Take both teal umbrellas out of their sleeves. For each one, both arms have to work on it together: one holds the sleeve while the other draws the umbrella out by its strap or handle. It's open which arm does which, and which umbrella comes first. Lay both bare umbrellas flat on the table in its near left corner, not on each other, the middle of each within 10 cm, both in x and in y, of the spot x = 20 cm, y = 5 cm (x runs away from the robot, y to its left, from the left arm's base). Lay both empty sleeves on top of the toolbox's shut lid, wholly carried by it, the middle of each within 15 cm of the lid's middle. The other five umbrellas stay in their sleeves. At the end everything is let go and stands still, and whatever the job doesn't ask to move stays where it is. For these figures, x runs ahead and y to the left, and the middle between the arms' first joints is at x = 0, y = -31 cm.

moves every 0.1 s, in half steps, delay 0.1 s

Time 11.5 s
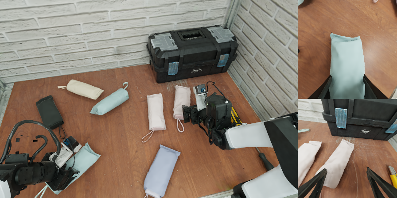C551 R549661369484548586597491523094 L436668305536586536576496435056

L527500528525524487490
L525494529525516485490
L521488537525512485490
L521484537525508487490
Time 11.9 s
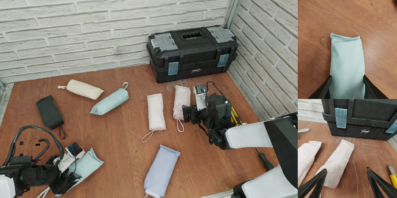C551 R549661369484548586597491523094 L437673303540585533569496428056

L520488532521506488490
L517492526518506489490
L514496523516506491490
L513494519514504492490
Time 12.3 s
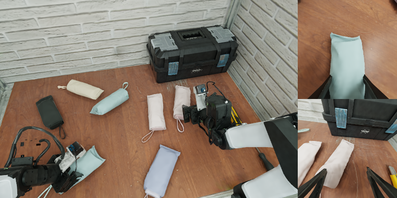C551 R549661369484548586597491523094 L438674306543583537568498427056

L511498514510504492490
L510500512507502493490
L508500510507502493490
L507498505507502495490
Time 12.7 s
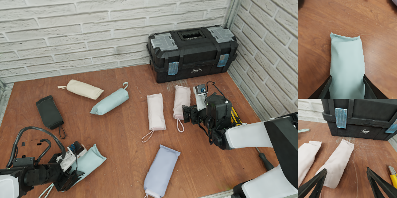C551 R549661369484548586597491523094 L439675307545581539567499426056

L506496503505502497490
L506494503
L506494503503500496531
L506494503503500496531
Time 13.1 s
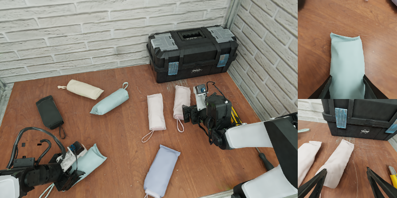C551 R549661369484548586597491523094 L439675308545580540567499426058

L506494503503500496526
L506488509507502495500
L506488509507502495500
L506488509507502495500
L506488509505502495500
